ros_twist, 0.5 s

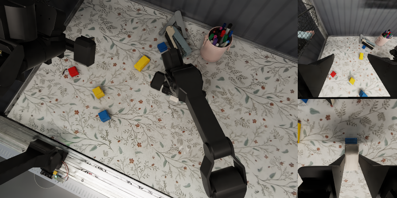R 399 -5 53, 21 -1 -98, -2 -100 0, 28. L 355 304 296, 78 0 -63, 1 -100 1, 86. Camera 152 4 743, 25 11 -96, 41 -91 0

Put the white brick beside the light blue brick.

right_twist: {linear: {x: -0.002, y: 0.001, z: -0.019}, angular: {x: 0.00, y: 0.01, z: 0.01}}
right_gripper: {position: 0.000}
left_twist: {linear: {x: 0.003, y: -0.002, z: -0.004}, angular: {x: 0.00, y: 0.00, z: -0.01}}
left_gripper: {position: 0.085}
